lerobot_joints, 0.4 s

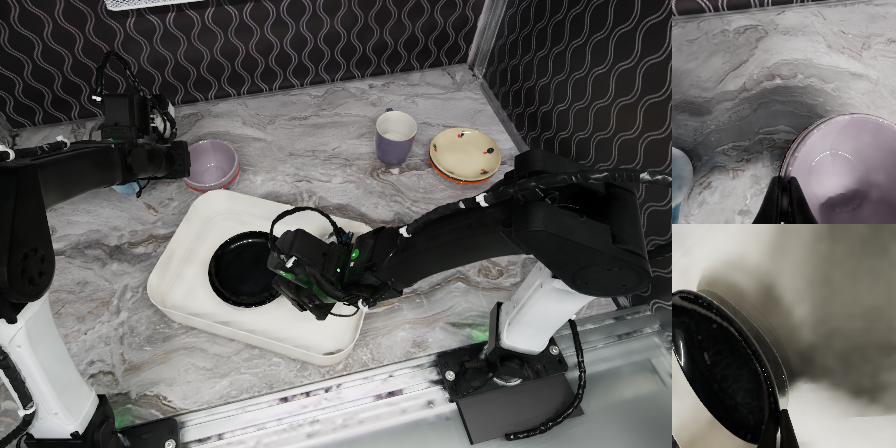R joints 62 92 41 -4 10 104, 197 9 45, 42 42 -80, -56 -58 -60, 3. L joints -14 113 75 -9 5 -3, 498 170 81, 61 -24 -75, -25 -96 10, 8. Camera -128 1 723, 54 -13 -84, -23 -97 0
{"right_j1.pos": 62.5, "right_j2.pos": 91.9, "right_j3.pos": 41.4, "right_j4.pos": -4.5, "right_j5.pos": 10.5, "right_j6.pos": 103.6, "right_grip.pos": 3, "left_j1.pos": -14.1, "left_j2.pos": 113.5, "left_j3.pos": 74.6, "left_j4.pos": -9.2, "left_j5.pos": 5.2, "left_j6.pos": -2.6, "left_grip.pos": 8}

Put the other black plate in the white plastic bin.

{"right_j1.pos": 62.3, "right_j2.pos": 91.7, "right_j3.pos": 41.5, "right_j4.pos": -4.1, "right_j5.pos": 10.4, "right_j6.pos": 103.5, "right_grip.pos": 26, "left_j1.pos": -14.1, "left_j2.pos": 113.5, "left_j3.pos": 74.6, "left_j4.pos": -9.2, "left_j5.pos": 5.2, "left_j6.pos": -2.6, "left_grip.pos": 0}
